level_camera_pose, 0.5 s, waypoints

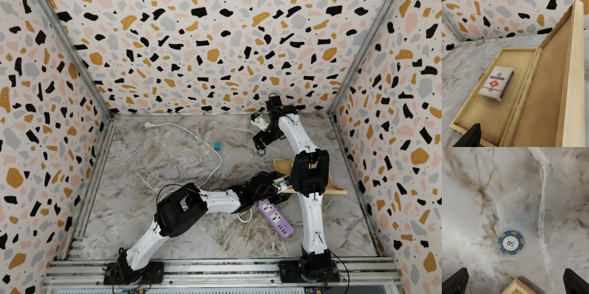R 191 881 636, -14 97 20, 78 -2 62, 95. L 251 880 424, 83 38 41, 33 26 -91, 72. Camera 964, -1 82 57, 100 1 0
R548720409486597520578498562095 L563720356583538541533526409072

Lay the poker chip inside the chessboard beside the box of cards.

R547722408487598516577499564095 L563720356583538541533527409072
